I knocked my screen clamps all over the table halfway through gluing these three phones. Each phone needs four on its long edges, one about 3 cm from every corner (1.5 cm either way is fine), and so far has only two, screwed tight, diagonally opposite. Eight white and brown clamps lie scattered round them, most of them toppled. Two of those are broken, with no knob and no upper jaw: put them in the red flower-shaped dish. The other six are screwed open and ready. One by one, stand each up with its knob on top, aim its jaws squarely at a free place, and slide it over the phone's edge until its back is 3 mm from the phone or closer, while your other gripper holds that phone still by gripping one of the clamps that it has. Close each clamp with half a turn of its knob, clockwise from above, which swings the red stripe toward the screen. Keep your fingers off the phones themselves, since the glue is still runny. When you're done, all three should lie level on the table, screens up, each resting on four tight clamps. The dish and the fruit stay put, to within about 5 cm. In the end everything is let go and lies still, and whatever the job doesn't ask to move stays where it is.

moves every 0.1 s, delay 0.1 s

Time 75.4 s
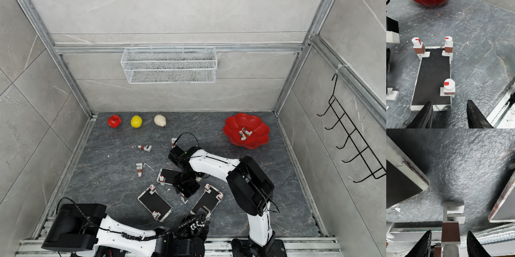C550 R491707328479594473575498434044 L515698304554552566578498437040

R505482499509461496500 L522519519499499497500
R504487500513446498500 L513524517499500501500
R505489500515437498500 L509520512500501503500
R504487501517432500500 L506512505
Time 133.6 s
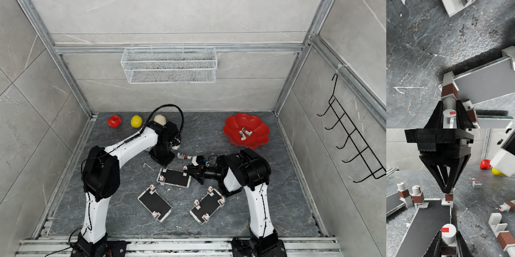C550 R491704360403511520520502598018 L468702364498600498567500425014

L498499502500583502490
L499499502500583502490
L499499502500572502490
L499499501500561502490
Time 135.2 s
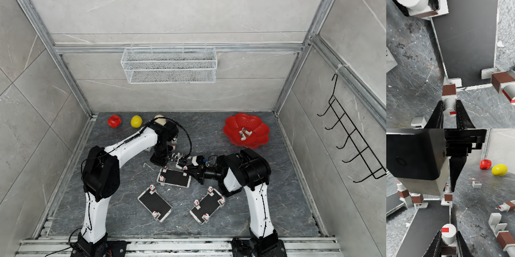C550 R491704360403511520521502598018 L468702365498600499463498407014

R500509499 L498503500
R500509499 L498502499
R500505499 L498502499
R500501499500499500490 L498502499
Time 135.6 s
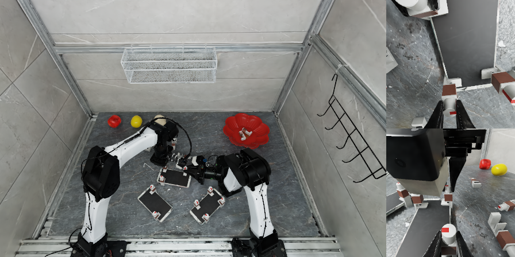C550 R491704360403511521521502598017 L468702365498600500462499407014

R500501499500499500523 L498501499499497501528
R500501499499500500523 L498500499498496501528
R500495500501500501520 L500486498499496498522
R501492499501499501500 L506472498500496494500
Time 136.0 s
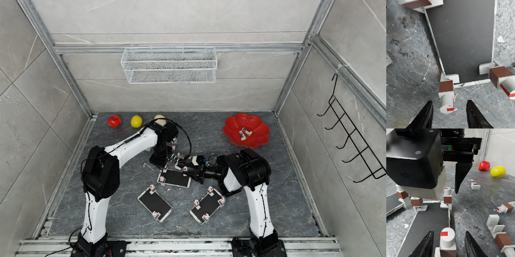C550 R491702361403509521521499598039 L466703364494600498462496407040

R504496497 L514465500499495484500
R507501495497498499500 L521458502498494474500
R514511492491497496500 L522466505494494458500
R519518487485496495500 L522475510492494446500
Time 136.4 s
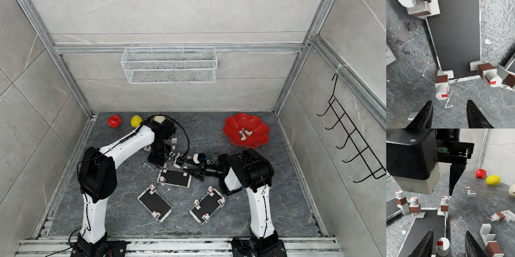C550 R493697362403506523522495597039 L467695363507600495466498406040

R521509494483496494500 L517485509490496442500
R520500503482496494500 L516489510490498442500
R512497508483497492500 L517491509490498442500
R505500511483497490500 L515493508489497443500
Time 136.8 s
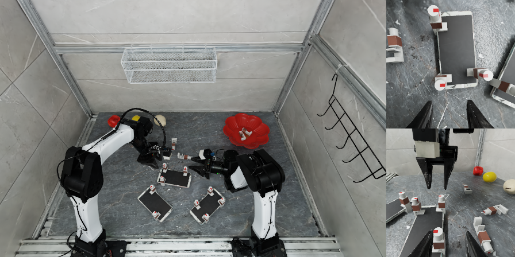C550 R500691365403509524524500597039 L462697363550585484475497403040

R501512506482496487500 L511493506486495445500
R501522502481496486500 L506493504482493446500
R502526500482496484500 L504491507486494452500
R504526500484496484500 L502488510490494457500
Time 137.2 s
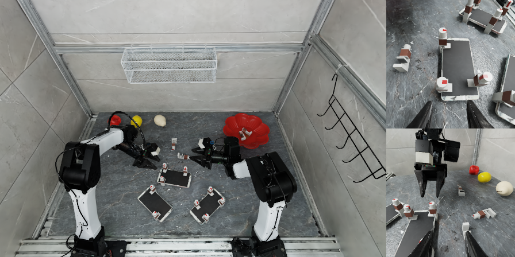C550 R499687371404519522523504597039 L460700363581553477479490403040

R505532503484497482500 L503490510499497469500
R507538503483497480500 L504493512507500479500
R508543503484497478500 L505493510509500485500
R509548502484496476500 L505495511508499488500
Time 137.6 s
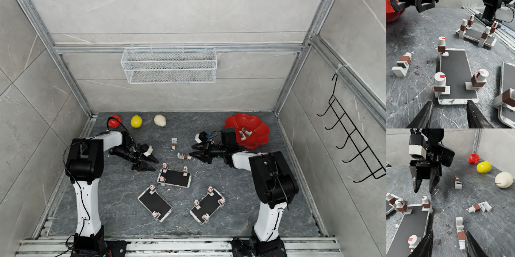C550 R499687377408532521523502597039 L459702363589538475476494403040

R507557505487495476500 L505495511504497490500
R505562507490494476500 L504495510501496491500
R499558504493494483500 L505495511500495491500
R495550500496493489500 L504495511500495491500
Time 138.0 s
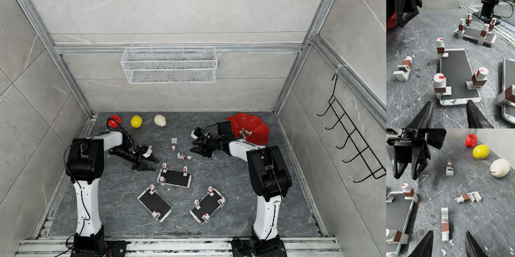C550 R500695386415549521522496597039 L459702363589538475474498403040

R493542490495494494500 L504495510499495491500
R491535485494494497500 L504494510499495492500
R492528485494495499500 L504495509499496492500
R495526484493495499500 L503495508500497494500
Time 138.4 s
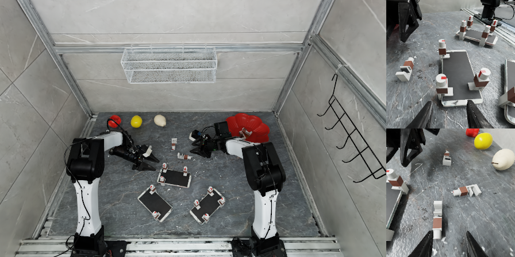C550 R499699387416550521520492598039 L460702364591535477476498403040

R497529483491496498500 L503495507500498495500
R498530481490496498500 L502494505501498497500
R498531481489496498500 L501495503
R498531481489496498500 L500498500
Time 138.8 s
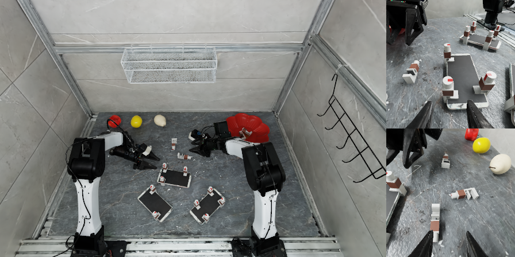C550 R499699388416550522520491598039 L461701366593530479478500402040

R498527482489496498500
R498518484491496499500
R498507489495497500500
R499500494
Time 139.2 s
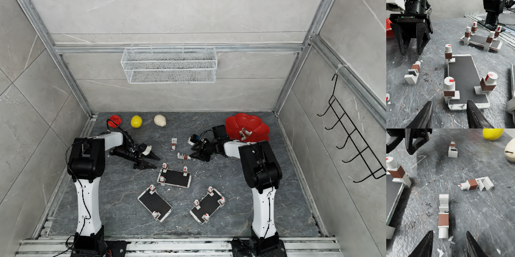C550 R499706384417554515517498599039 L461701366593530479478500402040

R499498497 L499499498
R499498499 L499499499
R499498500 L500498499
R500498501 L500498499
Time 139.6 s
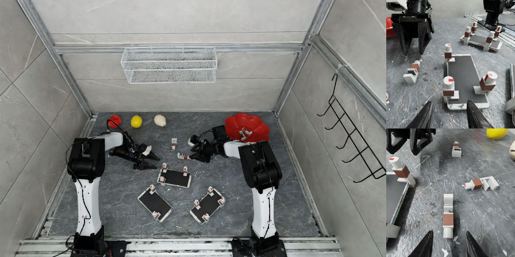C550 R499706383416553514516500599039 L460701366593530479479499402040

R500498501 L500498499
R500498501 L500498500
R500498501
R500498501
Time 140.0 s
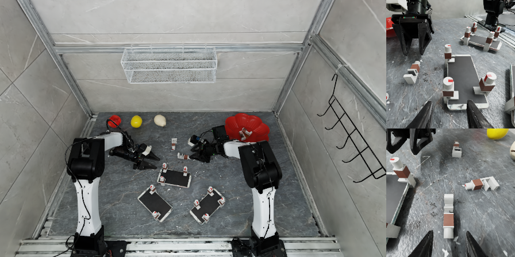C550 R498706383416553514516500599039 L460701366593530479479499402040

R500498501
R500498501
hold
R495504503502500500500
R490509506504500500500
R485514508504500501500
R483520511503501500500
R487520510
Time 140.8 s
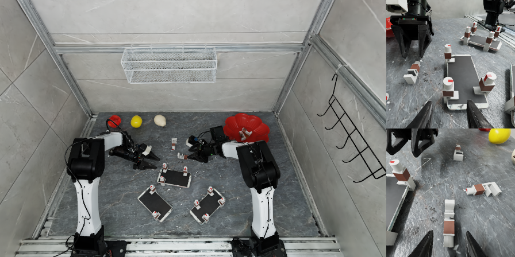C550 R494708383415552513513497599039 L460701366593531479479499402040

R491514511500503500500
R496505512501503500500
R499502513501503500500
R501505509500503499500
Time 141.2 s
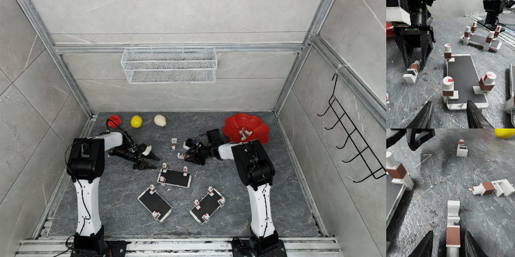C550 R492712382415552512513499599039 L460701366593531479478499402040

R502508505499503498500
R502508505500503498500
R502508505500503498500
R502508505500503498500
R502508505500503498500
R502508505500503498500
R502508505500503498500
R502508504
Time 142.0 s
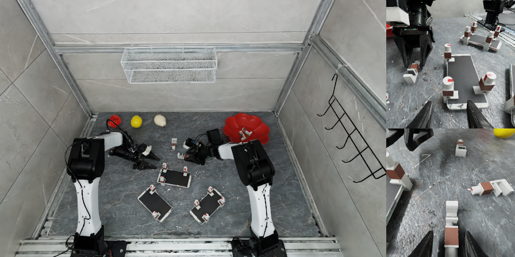C550 R492712383416552513515499599039 L460701366593531479478499402040

R502507502
R501504501
hold
hold
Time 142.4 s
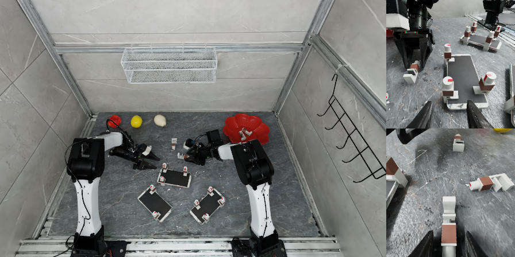C550 R493714383417553514516499599039 L460701366593531479478499402040

hold
hold
R500499500500499501460
R500499500500499501460
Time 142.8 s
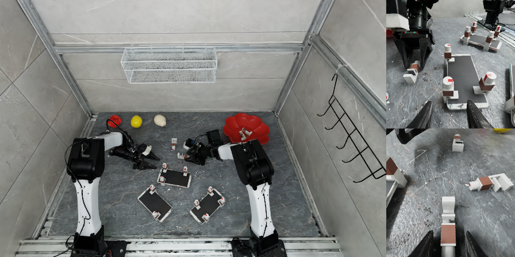C550 R493714384417553514516499599018 L460701366593531479478499402040

R500499500500499501482
R500500500500499501485
R500499500500499501485
R500499500500499500485
R501492498499500499490
R503484496499501498490
R507475493494504493490
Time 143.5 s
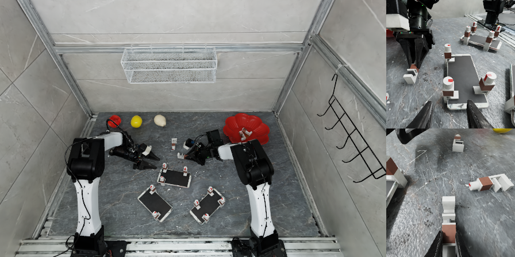C550 R493714383417553514516499599016 L460701366593531479478500402040

R511467489490507488490
R519451474479518477490
R525437460470528468490
R526426450464534465490
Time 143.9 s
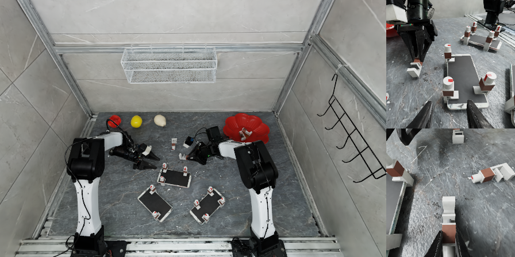C550 R496706378428569511528513595016 L460701366593531479478500402040

R527426446461537465490
R530446443458539466490
R534467437454541465490
R532481431453541466490
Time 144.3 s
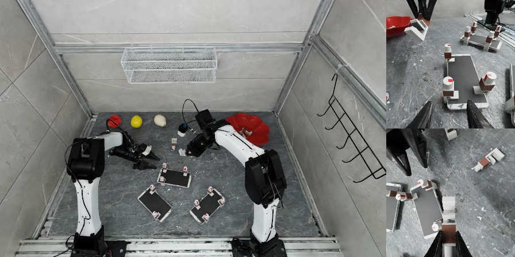C550 R497683367452588505561529574016 L460701366593531479478500402040

R527487431455541468490
R522502432456541469490
R519511434457541470490
R517526439458542470490
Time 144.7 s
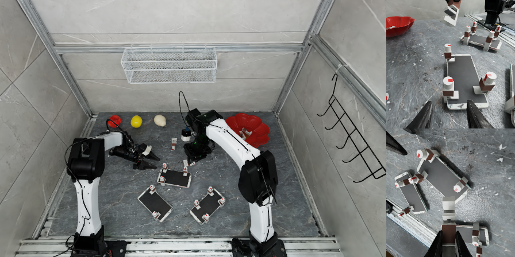C550 R500682350473594480589532533016 L460701366593531479478500402040

R515536444459542470490
R511549455464539474490
R507556464469536478490
R504547479482525484490
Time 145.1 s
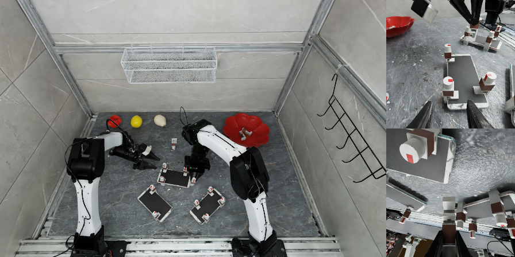C550 R503697337484587454599512489016 L460701366593531479478500402040

R501534491492516490490
R501516497498508494490
R503506495499504496490
R506502491497502496490
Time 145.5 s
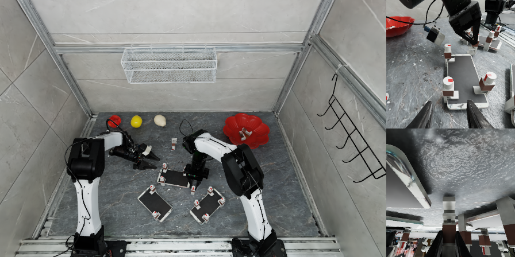C550 R502706337484586452597505475016 L460701366593531479478500402040

R507501489496501496490
R507501489496500496490
R507501489496500496490
R507501489496500496490
